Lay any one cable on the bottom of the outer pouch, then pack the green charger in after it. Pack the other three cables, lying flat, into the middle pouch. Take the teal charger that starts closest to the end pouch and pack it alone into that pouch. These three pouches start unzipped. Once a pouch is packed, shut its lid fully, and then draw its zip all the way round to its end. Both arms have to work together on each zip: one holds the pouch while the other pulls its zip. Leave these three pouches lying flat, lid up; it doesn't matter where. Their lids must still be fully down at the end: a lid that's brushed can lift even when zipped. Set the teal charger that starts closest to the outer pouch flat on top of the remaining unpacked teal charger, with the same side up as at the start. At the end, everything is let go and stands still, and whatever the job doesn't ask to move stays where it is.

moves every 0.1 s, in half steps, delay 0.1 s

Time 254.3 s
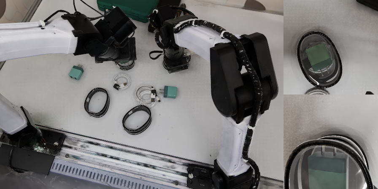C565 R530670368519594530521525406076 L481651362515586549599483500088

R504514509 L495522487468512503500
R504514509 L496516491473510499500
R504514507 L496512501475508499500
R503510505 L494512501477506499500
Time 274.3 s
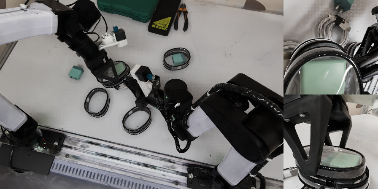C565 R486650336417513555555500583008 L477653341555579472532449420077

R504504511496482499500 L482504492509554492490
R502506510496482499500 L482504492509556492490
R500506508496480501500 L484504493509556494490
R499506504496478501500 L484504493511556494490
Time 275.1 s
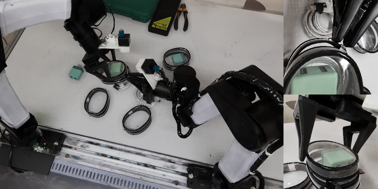C565 R488650339409513540540500592008 L475654343544581461484464408077

R490508492496470499500 L492502479511556496490
R489508488496468499500 L492502479511558496490
R489506488496468501500 L492502481511558496490
R490506490494468501500 L493502485512558498490
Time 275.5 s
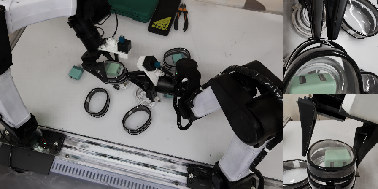C565 R488650339405513529529499596008 L475654343536584459460473412077

R489506488494466501500 L495500487512558498490
R491504488494466499500 L498500488512558498490
R491504488494466499500 L499498488512558498490
R491504486494464499500 L501500485512558499490
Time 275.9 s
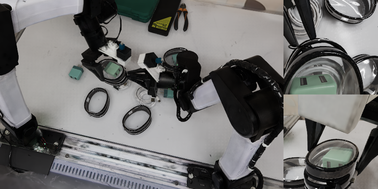C565 R488650340403513518518499598008 L475654344526588460438483423077

R490504484494464501500 L501500484510558500490
R490504484494466501500 L502500481508556500490
R490504484494468501500 L504500479508552500490
R490504484494472501500 L504500479504542501490
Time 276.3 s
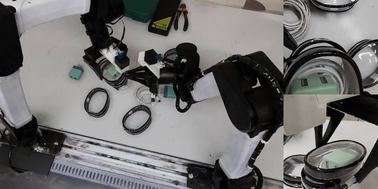C565 R488650339401513505505499600008 L475654343515592464421490440077

R494502489494478501500 L506500478500536502490
R495500495494484501505 L506498478496524501490
R496498499494490501500 L504498479492516500490
R496500499494492501500 L503500477490512500490
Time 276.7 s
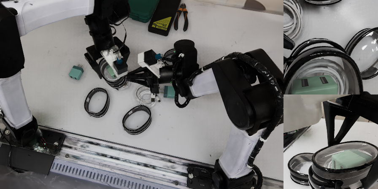C565 R487651338401513498498499600007 L475654344511594468415492448077

R496500499494494501500 L503500477488510501490
R496500499494494501500 L503500477488510501490
R496498499494496501500 L503498477487510499490
L503498477489508498490
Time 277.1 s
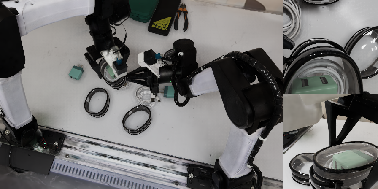C565 R487651337401513496496501600007 L475654343509594467414491450077

R498496502 L504498479489506498490
R497496505 L504496481491504498490
R497496507 L503498483491504498490
R498496509 L503498485493502497490
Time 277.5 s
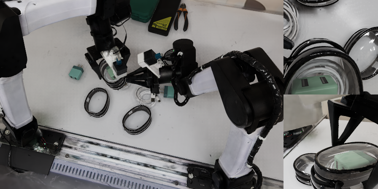C565 R487651336401512493494503600007 L475654343509593465413490451077

R498498511 L503498485494502499490
R498498511 L503498487
R498498511 L504498489
R498498511 L504498489
